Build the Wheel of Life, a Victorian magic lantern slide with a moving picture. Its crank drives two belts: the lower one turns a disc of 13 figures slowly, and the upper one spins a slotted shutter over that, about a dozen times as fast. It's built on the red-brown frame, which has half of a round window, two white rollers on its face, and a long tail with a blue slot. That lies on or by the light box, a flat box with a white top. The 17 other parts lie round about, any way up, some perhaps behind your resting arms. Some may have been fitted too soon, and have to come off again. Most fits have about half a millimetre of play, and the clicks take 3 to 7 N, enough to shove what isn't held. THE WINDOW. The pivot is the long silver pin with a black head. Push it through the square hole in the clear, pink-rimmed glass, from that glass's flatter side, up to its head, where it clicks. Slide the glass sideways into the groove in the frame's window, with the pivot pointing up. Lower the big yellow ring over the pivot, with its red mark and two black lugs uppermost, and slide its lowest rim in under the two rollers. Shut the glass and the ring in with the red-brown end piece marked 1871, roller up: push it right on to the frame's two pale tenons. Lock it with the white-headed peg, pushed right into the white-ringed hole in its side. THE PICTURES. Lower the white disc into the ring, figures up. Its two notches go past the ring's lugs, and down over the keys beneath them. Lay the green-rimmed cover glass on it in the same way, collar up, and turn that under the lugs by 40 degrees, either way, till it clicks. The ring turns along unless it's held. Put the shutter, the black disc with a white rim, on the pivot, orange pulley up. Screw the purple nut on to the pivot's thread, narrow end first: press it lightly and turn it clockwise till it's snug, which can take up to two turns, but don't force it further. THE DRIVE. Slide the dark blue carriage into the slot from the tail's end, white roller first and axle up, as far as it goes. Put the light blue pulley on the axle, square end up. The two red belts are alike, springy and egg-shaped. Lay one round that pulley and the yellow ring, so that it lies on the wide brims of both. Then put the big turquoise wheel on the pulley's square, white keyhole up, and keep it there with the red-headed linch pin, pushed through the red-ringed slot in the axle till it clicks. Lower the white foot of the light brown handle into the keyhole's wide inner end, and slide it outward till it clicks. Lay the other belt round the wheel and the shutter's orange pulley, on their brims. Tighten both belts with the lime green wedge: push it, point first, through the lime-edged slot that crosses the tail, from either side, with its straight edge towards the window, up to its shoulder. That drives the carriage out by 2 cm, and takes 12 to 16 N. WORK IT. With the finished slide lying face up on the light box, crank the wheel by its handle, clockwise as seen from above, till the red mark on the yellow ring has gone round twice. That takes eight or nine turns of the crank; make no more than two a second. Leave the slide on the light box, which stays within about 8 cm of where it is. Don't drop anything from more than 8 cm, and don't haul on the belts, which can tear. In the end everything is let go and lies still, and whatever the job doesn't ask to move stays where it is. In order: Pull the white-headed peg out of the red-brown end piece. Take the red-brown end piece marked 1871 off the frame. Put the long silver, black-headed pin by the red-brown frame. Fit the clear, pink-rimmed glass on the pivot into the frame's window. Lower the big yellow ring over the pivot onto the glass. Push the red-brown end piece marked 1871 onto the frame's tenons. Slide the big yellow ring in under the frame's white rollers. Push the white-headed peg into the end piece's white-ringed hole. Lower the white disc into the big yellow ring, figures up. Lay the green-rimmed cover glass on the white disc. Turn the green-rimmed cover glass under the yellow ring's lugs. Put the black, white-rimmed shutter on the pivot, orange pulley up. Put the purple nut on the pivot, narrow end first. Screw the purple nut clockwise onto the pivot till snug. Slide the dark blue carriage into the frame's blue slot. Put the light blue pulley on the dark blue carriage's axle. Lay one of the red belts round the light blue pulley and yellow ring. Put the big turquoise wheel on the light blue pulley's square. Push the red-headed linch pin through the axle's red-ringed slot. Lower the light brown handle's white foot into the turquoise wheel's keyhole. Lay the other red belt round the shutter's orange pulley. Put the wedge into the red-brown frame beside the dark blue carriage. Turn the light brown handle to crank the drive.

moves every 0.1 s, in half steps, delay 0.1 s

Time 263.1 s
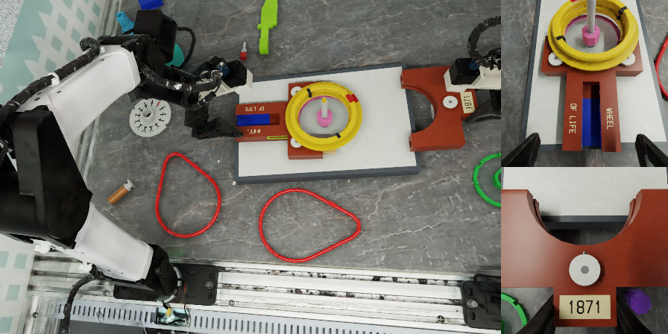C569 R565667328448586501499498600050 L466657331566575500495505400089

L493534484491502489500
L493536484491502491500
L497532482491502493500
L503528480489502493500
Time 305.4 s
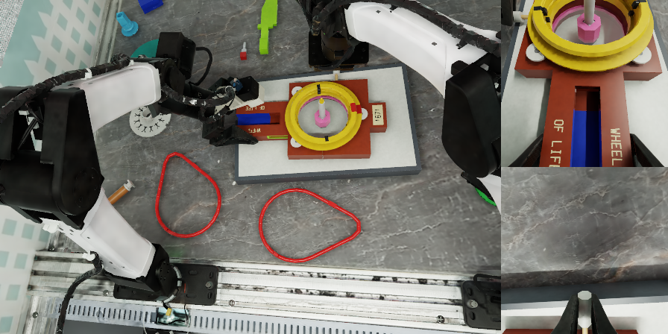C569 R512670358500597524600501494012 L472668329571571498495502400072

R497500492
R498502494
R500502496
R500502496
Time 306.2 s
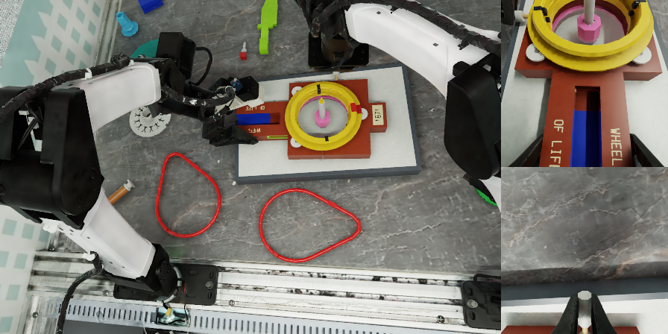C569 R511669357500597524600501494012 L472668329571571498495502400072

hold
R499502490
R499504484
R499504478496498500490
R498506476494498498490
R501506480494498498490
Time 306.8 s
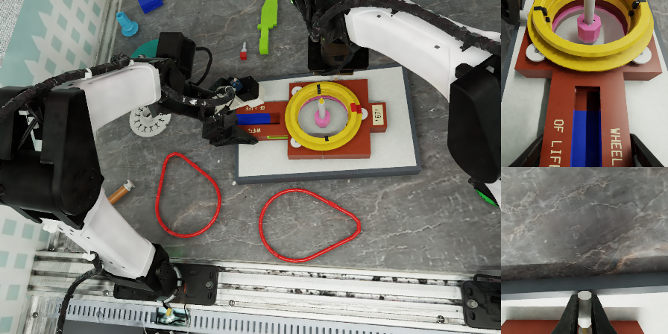C569 R511669355500597524600501495012 L472668329571571498495502400072

R501506478494498500490
R501506480494498500490
R501508478492498499490 L500500502
R503508480492498499490 L498500504
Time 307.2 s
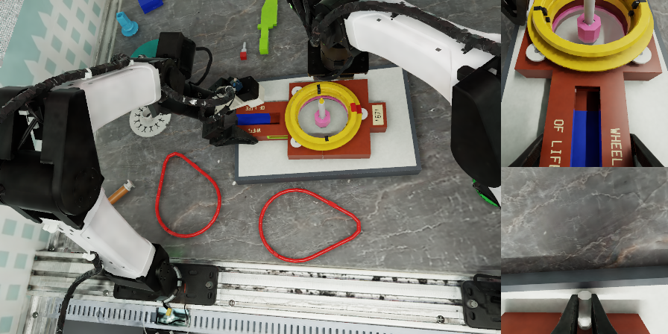C569 R511669353500597524600501495012 L472668329571571498495502400072

R503508480492500499490 L498500504502498500490
R503508480492500499490
R501508482492500499490
R501508482492498499490
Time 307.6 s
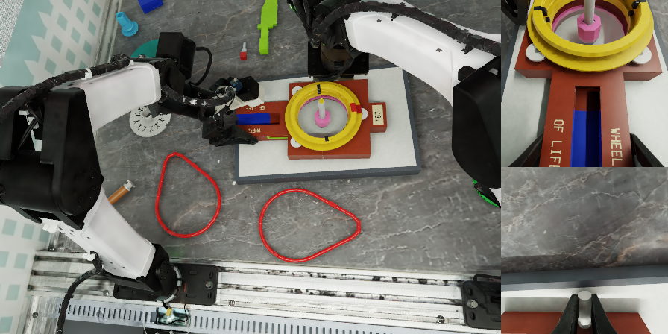C569 R511669353500597524600501495012 L472668329571571498495502400072

R501508482492498499490
R501508482492498499490
R501506484494498500490
R501508484494498500490
R501506484494498498490
R501508486492498499490
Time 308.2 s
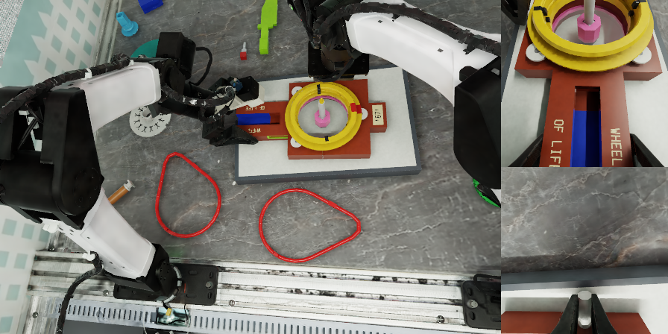C569 R511669353500597525600502495012 L472668329571571498495502400072

R501506486492498499490
R500510474490498497490 L499500508
R501512462486496497490 L497498512504496500490
R501514452482496495490 L495496518506494500490
R502518442478496496490 L496496522508494499490
R504520436474494494490 L498494526510494499490
R503522428470494494490 L498494528510492499490
R503522428472494494490 L498494528510492499490
R503522428472494494490 L498494528510492499490
R502518444476496494490 L499496520508496499490
R503514456482496495490 L501496516508496497490
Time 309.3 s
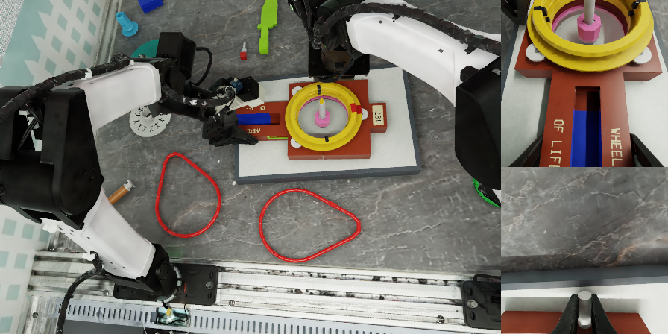C569 R511669353500597525600502495012 L472668329571571497495502400072

R504512464484498497490 L501498510506498498490
R502512466486498497490 L503498510
R502510472488498497490 L503498508
R501508478490498499490 L500500506504498500490
R501506484494500498490 L500500504
R501504490 L500500504504498500490
R502502496498500500490 L500500502502500498490
R502500498
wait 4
R500500498498500500514
R500500498498500500512
R500500498500500500510
R500500506
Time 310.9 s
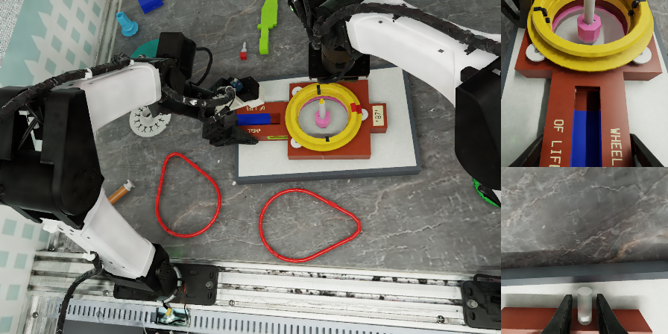C569 R511669351499597523600502495024 L472668329570571497495502400072

R500500506
R500500506
R502482504
R502464502
R502446500
R500432504
R497442510506502502500
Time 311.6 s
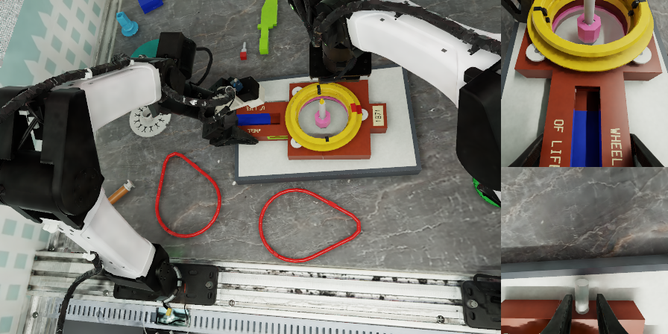C569 R512666349501598520600500496024 L472668329571571497495502400072

R495456518508502503500
R496468526512502505500
R494474532515502507500
R492476535517504507500
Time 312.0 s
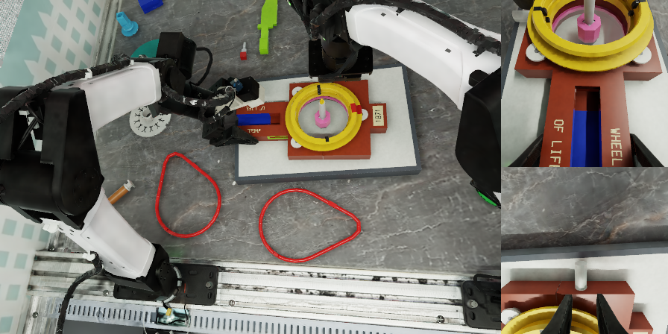C569 R512663347502599517600499496024 L472668329571571497495502400072

R492476535517504507500
R494476532515502507500
R494476530514502505500
R494482524512502505500
R499490518508502501500
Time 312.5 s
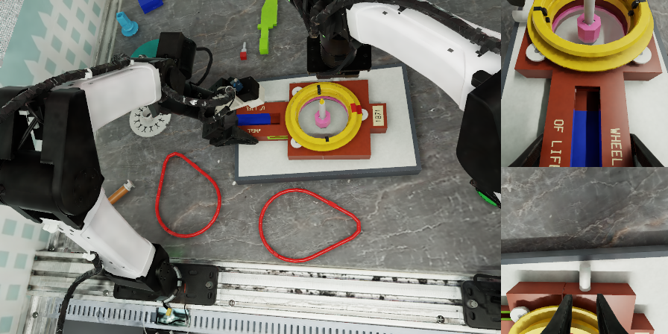C569 R510661349499598521600502496024 L472668329571571497495502400072

R503498510
R504504504
R504506502
R504506502
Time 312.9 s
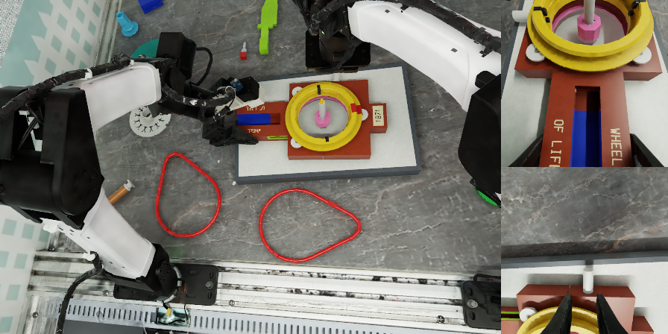C569 R510660350499597524600502496024 L472668329571571497495502400072

R504506500
R502506500
R502506498
R500506498
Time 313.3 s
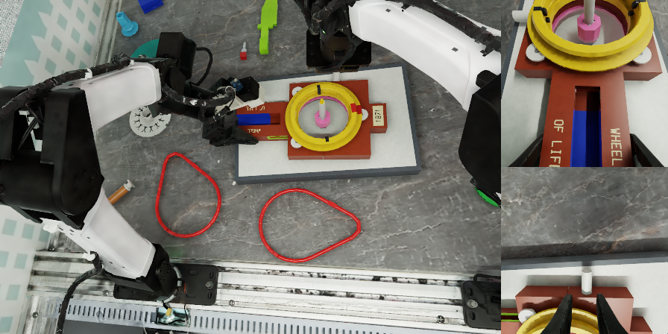C569 R511660351499597524600502495024 L472668329571571497495502400072

R500506498
R500506498
R500508498
R500508496
R500508496
R502508496
R500508496
R500508496 L500500500502500500520
R502508498 L500500500500500500520
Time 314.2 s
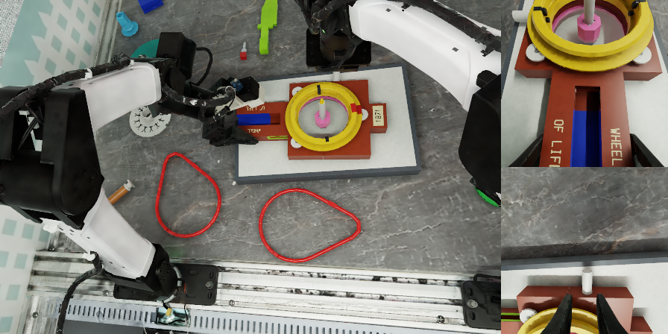C569 R511659351499597524600502495024 L472668329570571497495502400072

R500506498 L500500500500500500518
R500506498 L505492492496502494500
R500506498 L505494490496502494500
R500506498 L505492490496502494500
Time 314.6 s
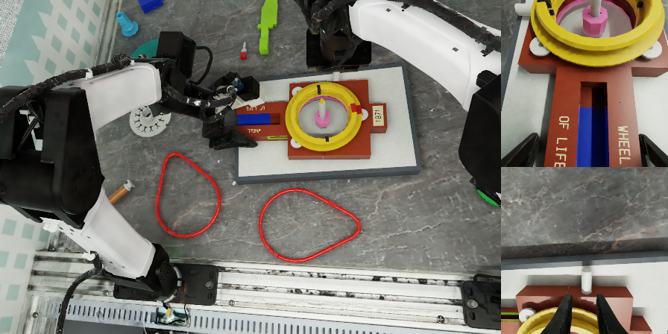C569 R511659351499597524600502495024 L471669331569573499496503400090

R500506500 L505494490496502494500
R500506500 L505494490496502494500
R500504500 L505494492498502494500
L505494492498502494500
L506494494
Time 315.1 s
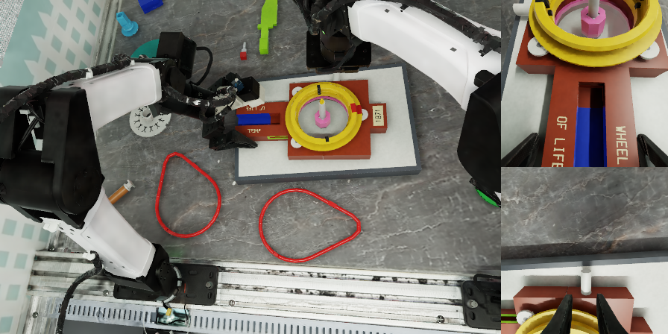C569 R511660351500597523600501495024 L471669330569572498495502400090

L504496496
L504496498
hold
hold
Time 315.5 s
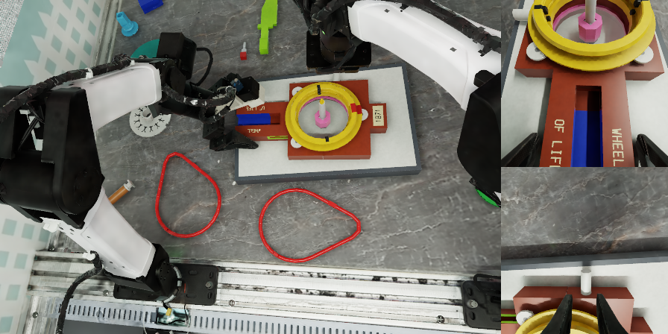C569 R511660351500597523600501495024 L472668329571571497495501400090

hold
R498480494501484508500 L475482486494502504500
R495460488503470516500 L452464471487504509500
R507454481504460524500 L433454495487500521494
R514438477508456530500 L428444527496496530494
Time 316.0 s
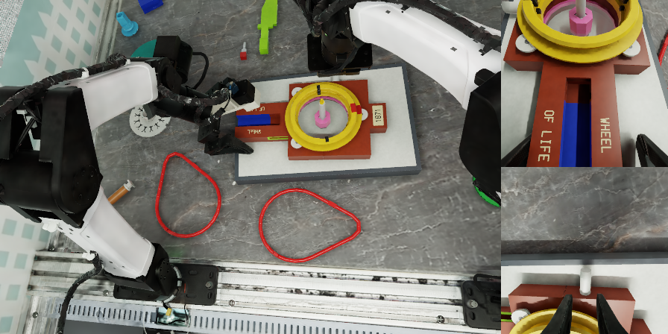C569 R512662348496598519600503503024 L467667327569572492495494400088

R511430485514462531500 L436454534500498532500
R511434485516462531500 L435470543501496540492
R511446479516460531500 L431484549499492544492
R514458475514462527500 L433492553497492544495
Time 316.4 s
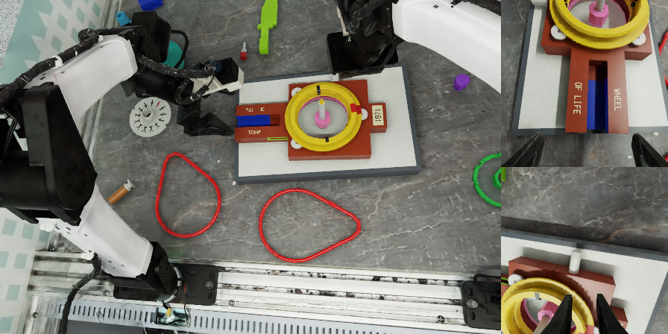C569 R517657344482596519597514519024 L460659335560580495498496400078

R520456475516460529500 L423500553497490548491
R522452472522458533500 L413502550496488552491
R514456477520464529500 L426502535495488544495
R516454475524462528500 L418500532497488546491
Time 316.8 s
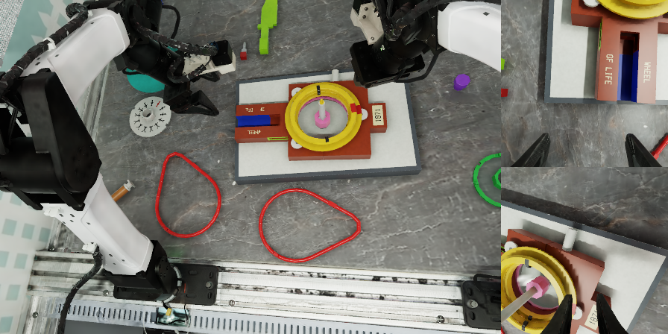C569 R524655338470594517592523532024 L451659343545590498502497400069

R516454475530460532500 L410502528497486548492
R531462462532456532500 L398502533498484554487
R537458461536456534500 L392500535500484556491
R532456466544456533500 L389504524498484556488
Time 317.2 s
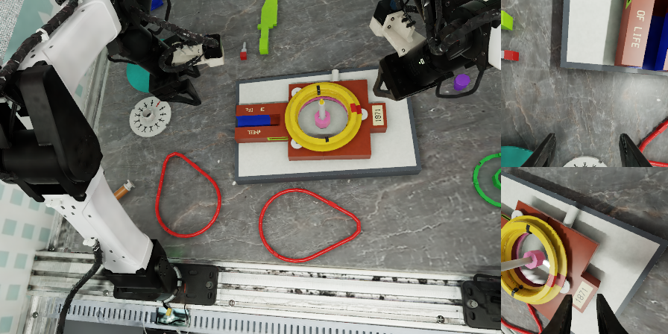C569 R532654332457588520583530547024 L441659348527596499507497400053

R530458464546458533500 L387506512498482556493
R529464462548460531500 L383510496496482554495
R530466464548464529500 L381512488496480554500
R514468477540472521500 L409508486497484544500
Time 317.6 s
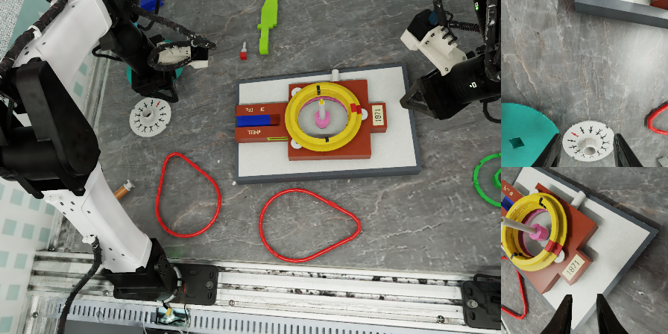C569 R541653325445579526573530562024 L427661348507600498514497401045

R512470477539474519500 L410510478497486544500
R516472475543476519500 L406508476499486544500
R516478473537480518500 L417500484501486540500
R522478470541482515500 L435486494506488532500
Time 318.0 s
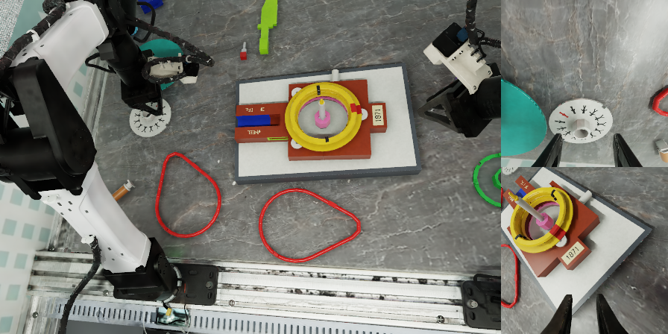C569 R547653321439572533567526570024 L417666342493599491520493402045

R522478470545480515500 L457474509510494523500
R516482475537484514500 L470474508509496519500
R514482475537484512500 L474474508509496515500
R511482479539484511500 L478474507509496515500
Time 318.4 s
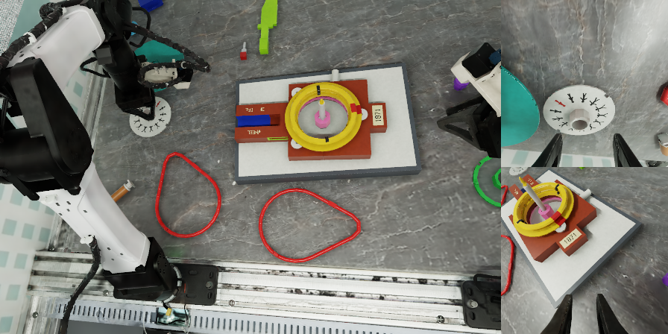C569 R552653317435565540564518575024 L414667343489599492522495402045

R514486473537484512500 L478474505509496513500
R507482481531486510500 L482476505507496514500
R499480484531486508500 L486484503505498510500
R497482484529486508500 L492494501
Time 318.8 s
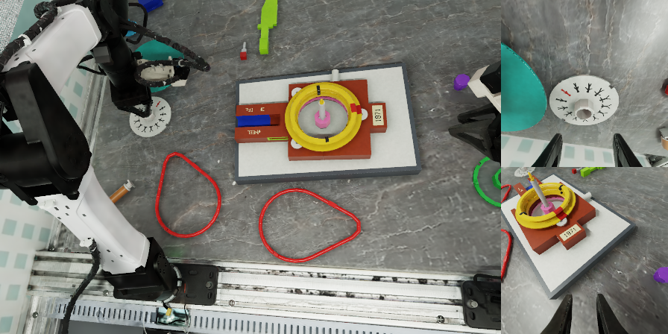C569 R556654314433559545562511578024 L412663343484599495523499403045

R501484482527488508500 L496500500
R501484484525490508500
R501484484525490508500
R499486482525488508500
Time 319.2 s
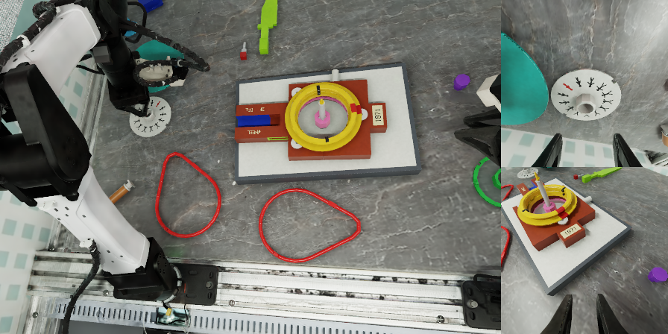C569 R558654313432555549561505579024 L411663343482598496523500403045

R499486484523488508500
R493486486519490507500
R489484489515490507500
R487484491513490507500
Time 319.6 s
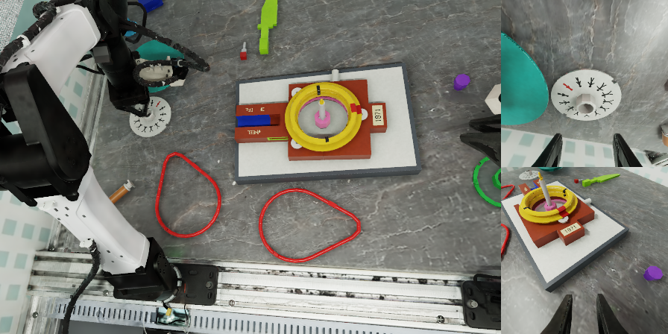C569 R559654312431552551560502580024 L411663343482598496523500403045

R487484493511492507500
R487486493508492505500
R487486493508494505500
R489488493506494506500
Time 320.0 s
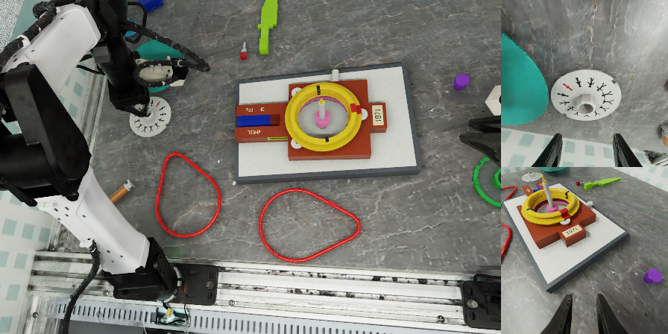C569 R559653311430550551559500581024 L411663343482598496523500403045

R492492495504496504500
R496496496
hold
hold
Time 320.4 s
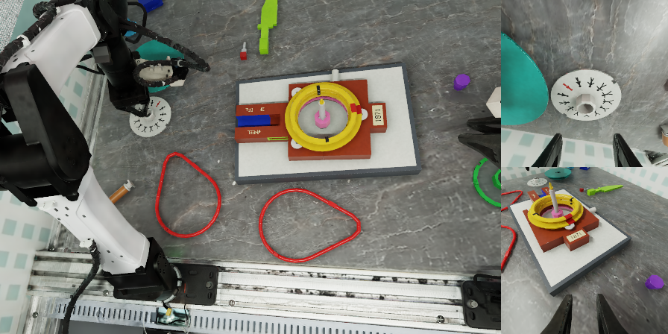C569 R558652311428547551558499582024 L411663343482598496523500403045

hold
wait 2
L496522502
L494540502500504500500
L492550505
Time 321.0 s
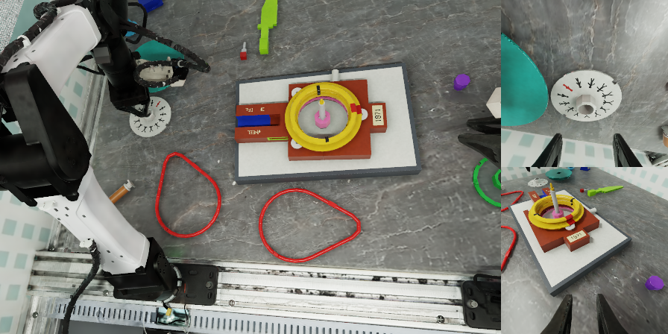C569 R558652311428547551558499582024 L411665343482598496523500403045

L494548506
L495544510
L492544507
L492546503
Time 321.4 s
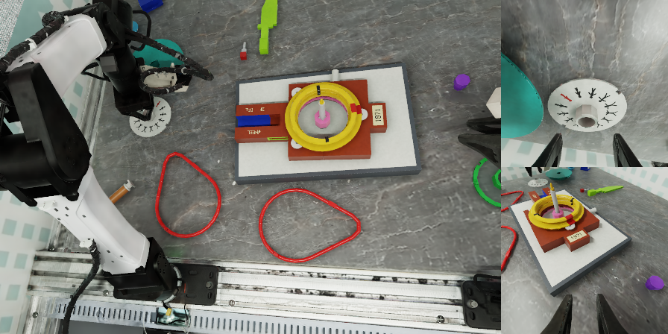C569 R558652311428547551558499582024 L411669344482598498522502402045

L492544501494504498500
L492544499494502498500
L494542498494502498500
L496542496494502498500
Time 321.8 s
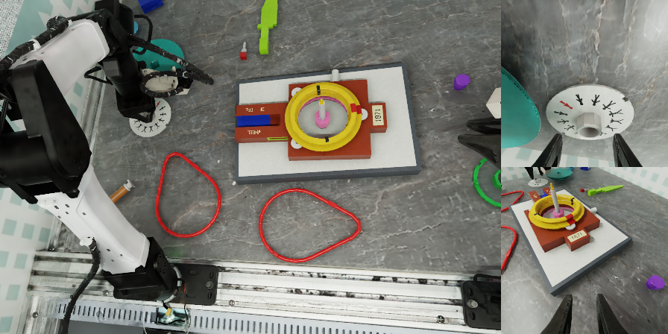C569 R558652310428547551558500582024 L410672344482598499521502402045

L496538496494502498500
L496532498494502498500
L496528498494502498500
L498526496494502498500
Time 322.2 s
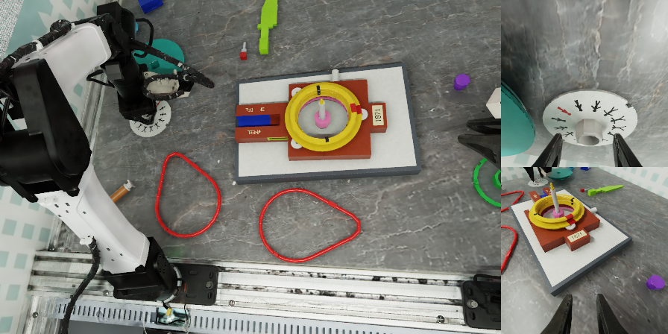C569 R558652310428547551558500582024 L410674344482598499521503402045

L498524496494502498500
L498524494492500499500
L498520494494500498500
L500512498
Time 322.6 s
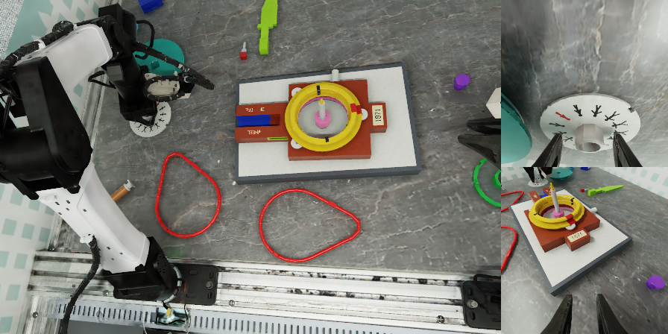C569 R558652310428547551558500582024 L410676343482598496521500402045

hold
hold
hold
L500500500500500500460
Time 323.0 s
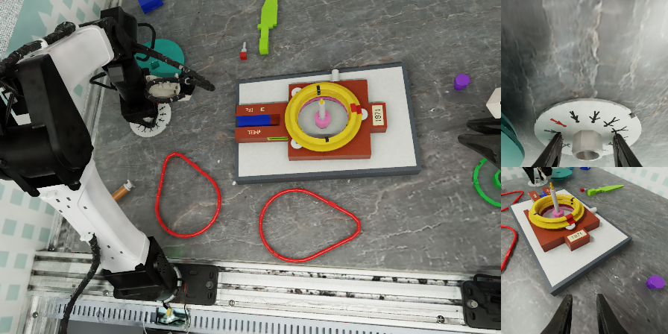C569 R558652310428548551558500582024 L410677343483598496521500402045

L500498500500500500460
L500498502500500500476
L500498502500500500475
L500498502500500500475
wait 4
L505472490496502500490
L508446477490502501490
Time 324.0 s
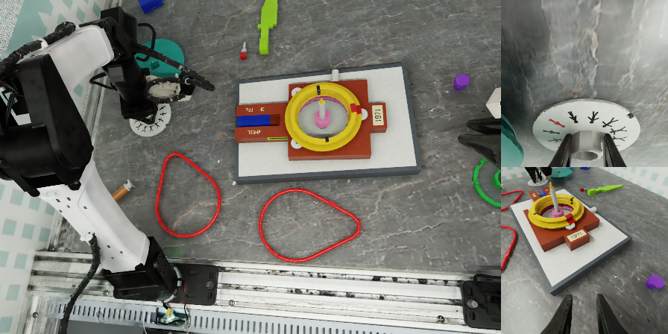C569 R558652310428548551558500582024 L410677343483598495521499402025

L536424475492510501490
L561408478496518500490
L583408478502524500490
L587412480504526500490
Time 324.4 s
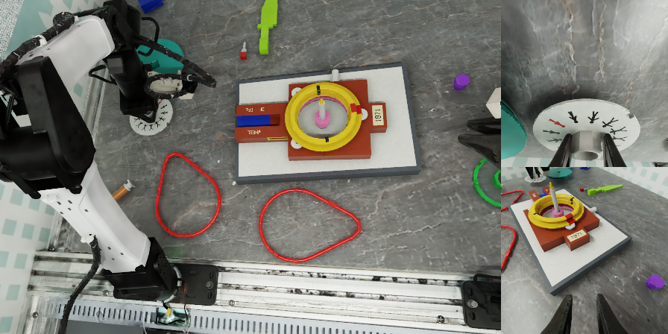C569 R558652310428548551558500582024 L417668341483598492513495401025

L577424479504522500490
L573434481504520500490
L575438481504522500490
L577438483506522500490
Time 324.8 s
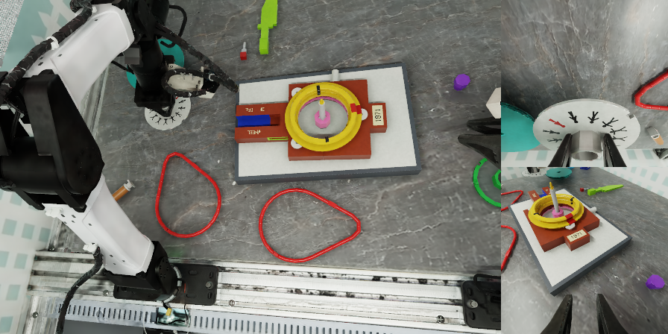C569 R558652310428548551558500582024 L430661339482598494498494400025

L579436483506522500490
L579438483508522499490
L577440481506522500490
L577444481506522498490
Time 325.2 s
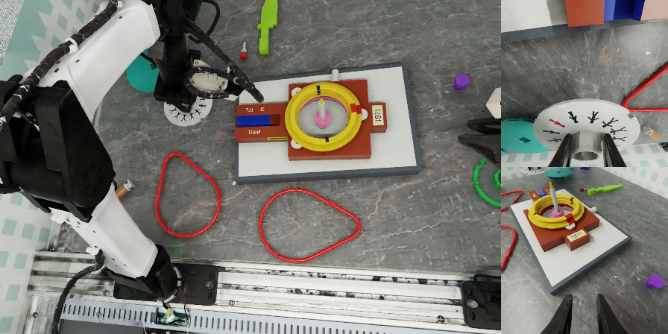C569 R558652310428548551558500582024 L444656337481598498483494402025

L579444481506522498490
L577448481506522498490
L579452481506522498490
L581456480504522498490
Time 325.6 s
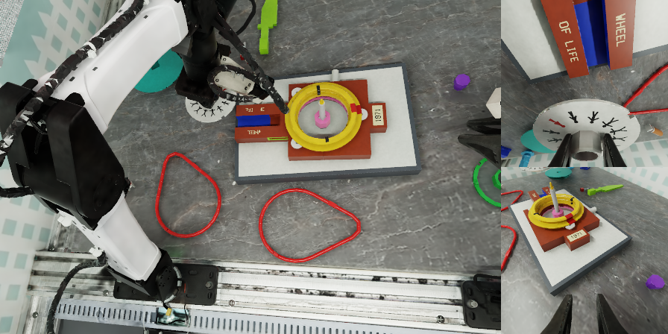C569 R558652310428548551558500582024 L457650335482598503468497405025

L579460481502520500490
L581468480500520500490
L581478480498520500490
L579482479498518500490
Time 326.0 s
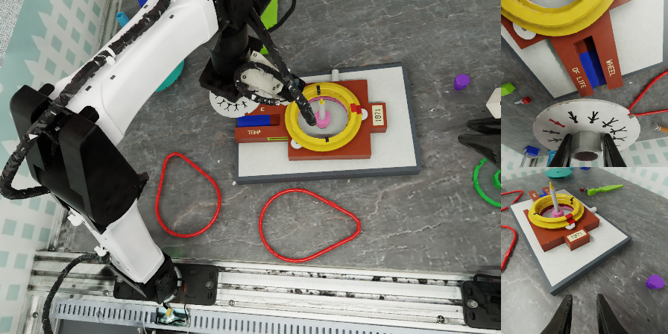C569 R558652310428548551558500582024 L471644333484598507455499411025

L581482478500518500490
L583482480500518500490
L583484480500518500490
L579488481500516500490
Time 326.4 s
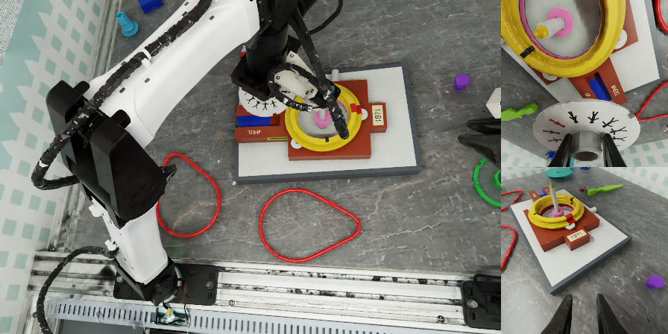C569 R558652310428548551558500582024 L486642331486598510444500417025

L569494481500514502490
L557496482498510502490
L547496485498508502490
L535496488
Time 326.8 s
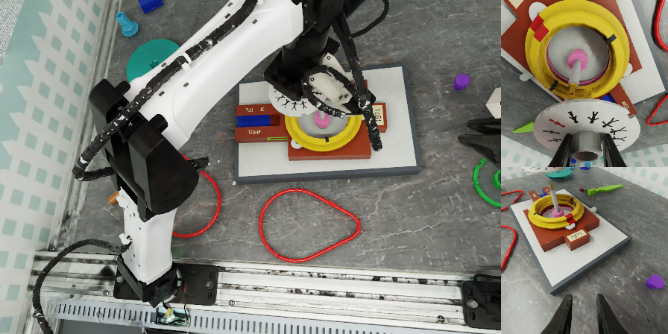C569 R558652310428548551558500582024 L497641330487598511437500422025

L525500488500504500490
L521502487
L517506489
L519508491500502500490
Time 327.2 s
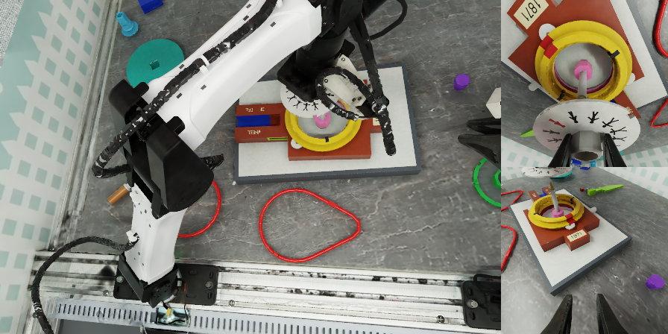C569 R558652310428548551558500582024 L500642329487598511435500424025

L522510493
L522506495
L522504495502502498490
L516500497
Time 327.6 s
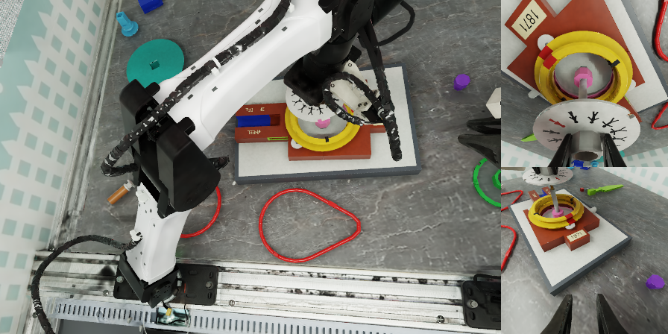C569 R558652310428548551558500582024 L502644328486598511434498425025

L512498497
L510496499
L510496499
L510498499
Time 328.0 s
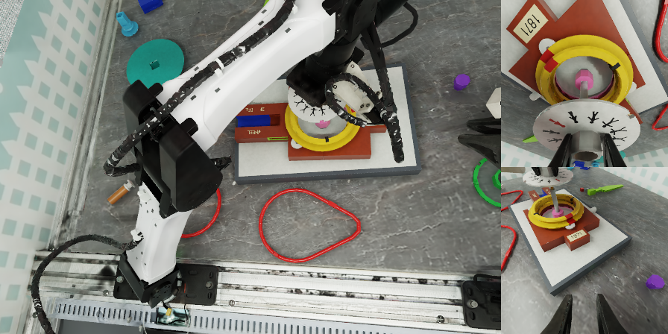C569 R558652310428548551558500582024 L503644328486598511434499425025

L508498499
L508498499
L506498500
L504498500
